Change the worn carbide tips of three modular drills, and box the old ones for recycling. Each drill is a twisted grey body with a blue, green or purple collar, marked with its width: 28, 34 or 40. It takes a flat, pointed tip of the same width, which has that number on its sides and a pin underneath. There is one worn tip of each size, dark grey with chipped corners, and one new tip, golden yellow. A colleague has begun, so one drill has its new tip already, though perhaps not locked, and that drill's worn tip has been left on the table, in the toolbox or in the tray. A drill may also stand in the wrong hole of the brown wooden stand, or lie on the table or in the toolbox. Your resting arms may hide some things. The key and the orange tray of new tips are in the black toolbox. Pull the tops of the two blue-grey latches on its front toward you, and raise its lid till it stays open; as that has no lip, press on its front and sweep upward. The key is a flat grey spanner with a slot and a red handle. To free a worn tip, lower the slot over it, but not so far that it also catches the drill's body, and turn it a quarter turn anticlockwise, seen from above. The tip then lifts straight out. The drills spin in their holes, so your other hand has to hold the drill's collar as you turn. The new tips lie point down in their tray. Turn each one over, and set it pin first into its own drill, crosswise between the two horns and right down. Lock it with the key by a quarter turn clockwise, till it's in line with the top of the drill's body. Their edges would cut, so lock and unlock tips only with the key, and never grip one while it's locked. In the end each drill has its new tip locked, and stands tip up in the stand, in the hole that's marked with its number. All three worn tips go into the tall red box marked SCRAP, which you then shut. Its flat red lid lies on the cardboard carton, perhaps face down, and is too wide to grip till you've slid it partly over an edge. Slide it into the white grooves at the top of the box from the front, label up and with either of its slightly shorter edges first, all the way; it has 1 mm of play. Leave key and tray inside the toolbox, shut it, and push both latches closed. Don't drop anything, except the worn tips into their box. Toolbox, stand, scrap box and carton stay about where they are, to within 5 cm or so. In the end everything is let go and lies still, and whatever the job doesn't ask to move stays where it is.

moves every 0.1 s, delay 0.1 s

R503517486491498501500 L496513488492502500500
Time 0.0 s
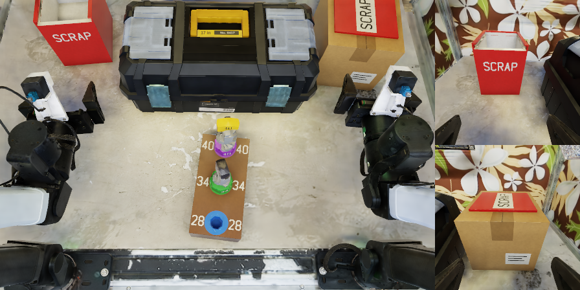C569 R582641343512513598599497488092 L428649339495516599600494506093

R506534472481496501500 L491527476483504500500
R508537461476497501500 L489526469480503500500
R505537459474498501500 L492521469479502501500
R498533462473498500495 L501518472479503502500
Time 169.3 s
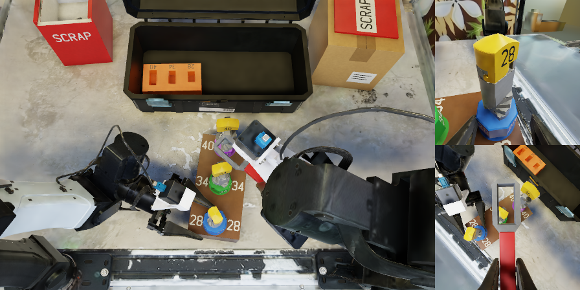C569 R520613283465584542565489575016 L498656272589520459460490409057

R484528479487437496490 L489481503503505493500
R481526481487437499490 L489479503504505492500
R479526484486438500490 L489479502504505492500
R478526487485441502490 L490478505504504492500
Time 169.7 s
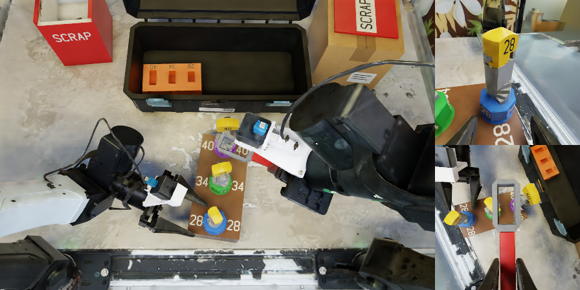C569 R524616290463588530536484592016 L494656273589521459461489409057

R478522488485443504490 L491476508503503491500
R479518486485449507490 L488471517503493492500
R478516485484454509490 L485467525504483493500
R477515484484460510490 L482464534506471493500
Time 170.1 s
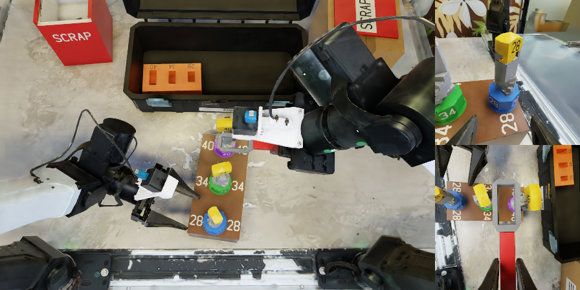C569 R525621299465592517506484599016 L491653277591520464466489407057

R476514485483464511490 L483466543508463494500
R475518478482472512490 L494470545508460493500
R474523472481479513490 L503471545509460492500
R474520466481482514490 L512478533508469492500
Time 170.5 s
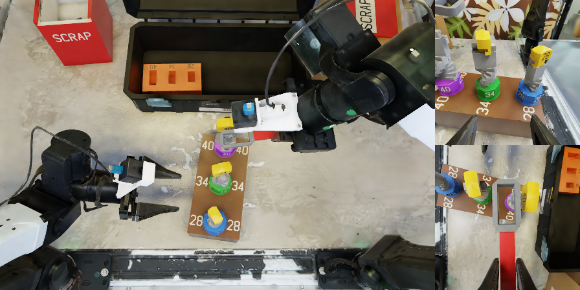C569 R526624304468594511490485598016 L485650285598522499500493400057

R474517466481483514490 L518481524509476492500
R474512467482483515490 L517481517509484492500
R473510468483483515490 L516482513508489492500
R474511467482484515490 L513477512509491491500
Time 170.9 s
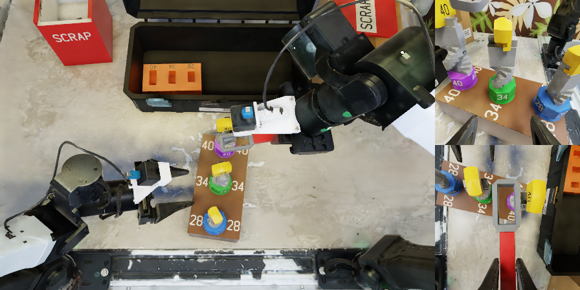C569 R526626304468594510489486598016 L490653288595525517519494402057

R474511467482484515490 L513475509509494490500
R475508469483485514490 L517474509509496489500
R475501473485487515490 L522475510508498489500
R477496477487490515490 L526476511508499489500
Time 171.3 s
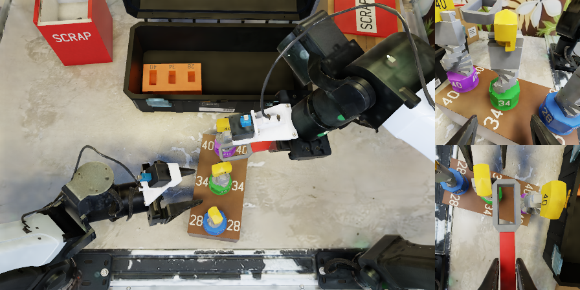C569 R525630302467595503483492598016 L494656288594527522524495403057

R479493479489492514490 L530471513509500488500
R482492481490494513490 L529467514510500486500
R484493482490496511490 L526468512509501486500
R486494483490497510490 L518476509507500489500
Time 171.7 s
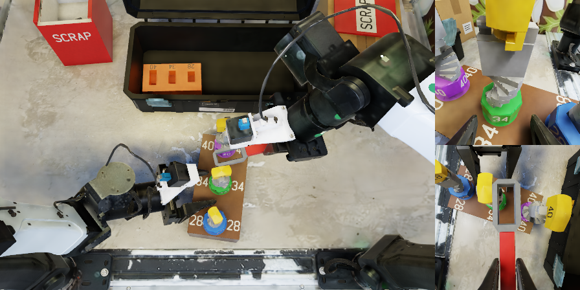C569 R523630301463593499479493597016 L501658289594527521523495403057

R488494484491497508490 L512485506505500491500
R490495484491497507490 L508485504505500493500
R492496485492498506490 L506486504505501494500
R494496486492498505490 L505487503504501495500
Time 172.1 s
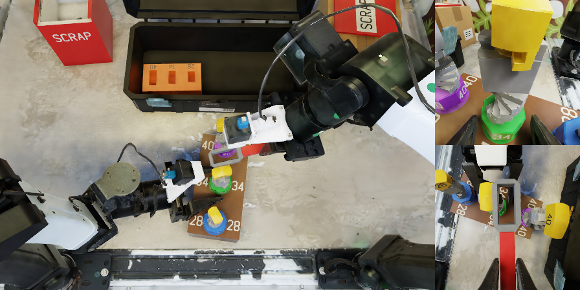C569 R521629300460591497478493597016 L503658291595523521523495403057

R495496486493498504490 L505487503504501495500
R498497495498500502490 L505487503504501495500
R498498505 L504488503504501496500
R499499509504501501490 L504488503504501496500
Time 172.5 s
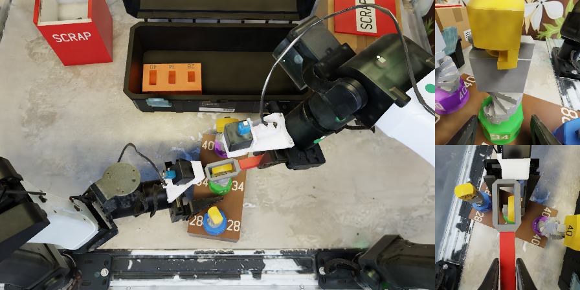C569 R520628294456589486475503597016 L503657291595523522523495403057

R500499509504501500490 L504488502504501496500
R500500508504501500490 L503489502503500496500
R500500507503501500490 L502491502503500497500
R501500506503501500490 L501492501502500497500
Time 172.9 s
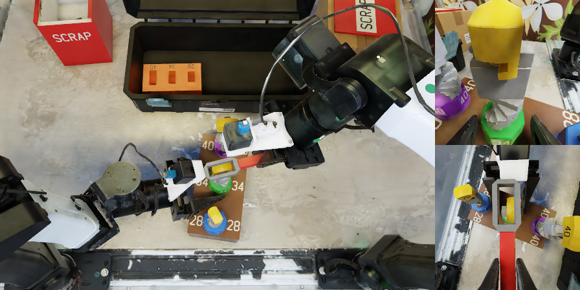C569 R519628295456589487475502597016 L504656291595521522523497403057

R501500504 L501494501
R502500503 L501496501
R502500502 L500498500
R502500500
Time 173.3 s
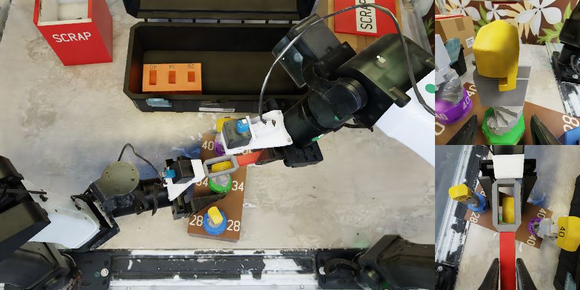C569 R519628296455589489476500597016 L504655292596519522523498403057

hold
hold
L500502499
L500502499
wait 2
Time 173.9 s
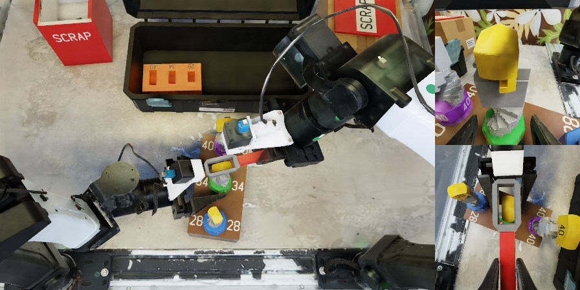C569 R519628296456589490476499597016 L505654292596518522523498403057

hold
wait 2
R500504502500501500490 L500500501
R499508503501503500490 L501499502
R500511503
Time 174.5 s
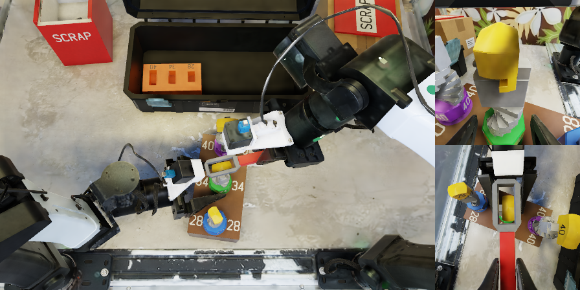C569 R520629296456589490476499597016 L505655292596518522523498403057

R499511503
R499510502501501500490
R500511501
R499506502
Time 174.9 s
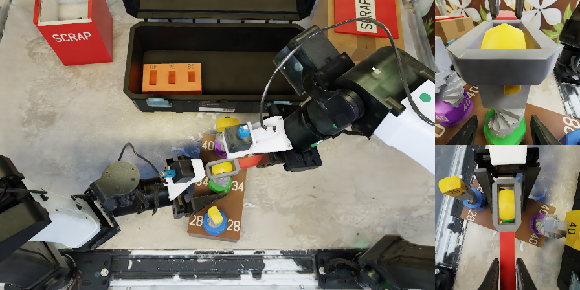C569 R520633296456589491478499597016 L505654292596518522523498403057

R499502502
R498499503 L500499499500500500467
R498498502 L500498499501500499467
R498498502 L500498500501500499483
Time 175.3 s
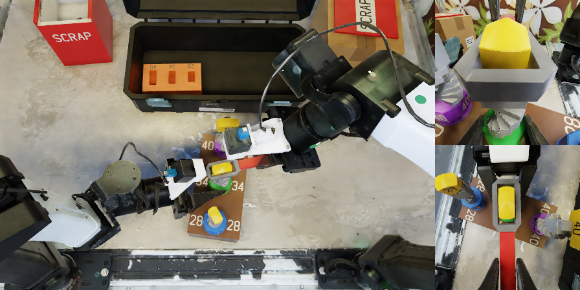C569 R520634296456589491478499597016 L505655292596519522523498403042

R498498501 L499498501501499499484
R498498501 L500498500501500499484
R498498501 L500498500501500499484
R499498501500523500490 L500499501
R500497501499545500490 L500500500
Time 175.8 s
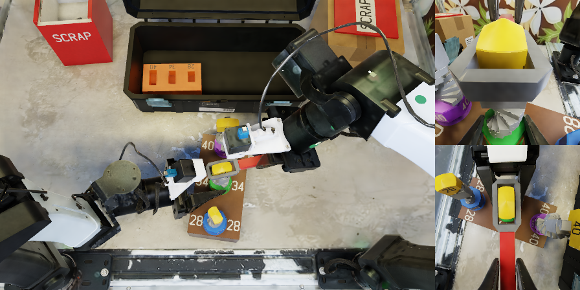C569 R520634296456589491480500598016 L505655292596519522523497403042

R501498495500555500490 L500501500
R501497495501557501490
R499500496501557501490
R499501497501557501490
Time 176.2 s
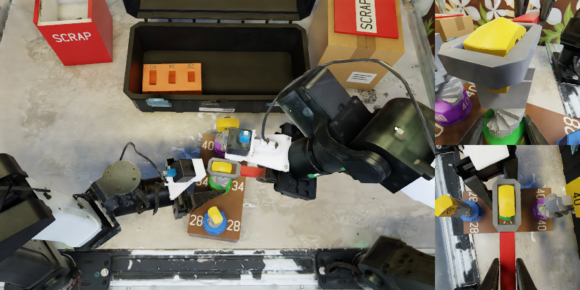C569 R521633289457590509522500598016 L505655292596519522523497403042

R497501498501556503490
R496500498502556503490
R495501498503555503490
R495501498503555501490
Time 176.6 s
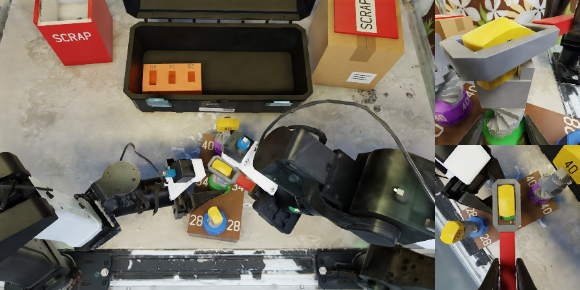C569 R518633283465590525562502579016 L505655292596518522523498403042

R495501497502553499490
R496501496502551497490
R489498497500542496490
R481495498498534495490
